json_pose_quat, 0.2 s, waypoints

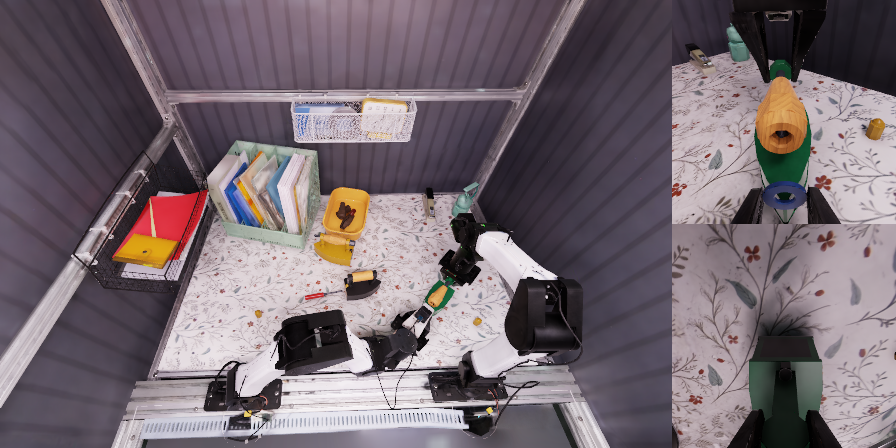R 276 -315 102, 0 0 -100, -72 -69 0, 24. L 178 -213 74, 67 -72 -20, -73 -68 -3, 26. Camera -118 57 883, 63 -2 -78, -4 -100 0
{"right": {"position": [0.276, -0.315, 0.102], "rotation": [0.001, 0.920, -0.392, 0.003], "gripper": 0.024}, "left": {"position": [0.178, -0.213, 0.074], "rotation": [0.242, 0.705, -0.319, 0.585], "gripper": 0.026}}

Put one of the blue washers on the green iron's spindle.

{"right": {"position": [0.275, -0.313, 0.102], "rotation": [0.000, 0.921, -0.390, 0.001], "gripper": 0.015}, "left": {"position": [0.186, -0.219, 0.099], "rotation": [0.260, 0.691, -0.294, 0.607], "gripper": 0.021}}
